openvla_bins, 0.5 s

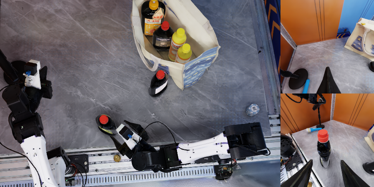R -70 132 1225, -69 -52 50, 67 -72 17, 65. L -325 -80 1182, 21 -80 56, 98 21 -7, 0. Camera 1376, 0 -27 -96

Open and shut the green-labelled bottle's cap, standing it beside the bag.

128 117 135 127 113 82 183 128 128 128 128 128 128 0
